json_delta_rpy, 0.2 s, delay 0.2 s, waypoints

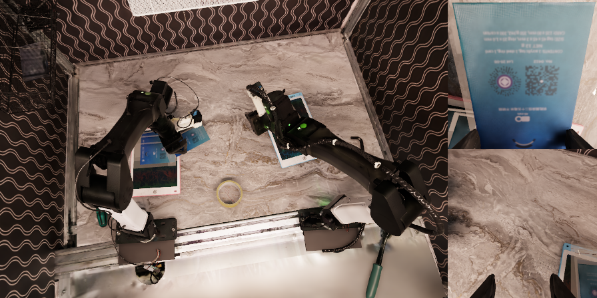R 344 -74 144, 62 37 -69, 48 -87 -3, 48. L 277 179 82, -17 -26 -95, -89 -37 26, 75. Camera -25 36 918, 31 -1 -95, -7 -100 -2

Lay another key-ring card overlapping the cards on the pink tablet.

{"right": {"position": {"x": -5.3, "y": -59.8, "z": -46.6}, "rotation": {"roll": -10.9, "pitch": 17.8, "yaw": -4.5}, "grip": 0.75}, "left": {"position": {"x": -13.7, "y": 57.0, "z": -3.3}, "rotation": {"roll": 3.2, "pitch": -10.8, "yaw": -11.5}, "grip": 0.67}}
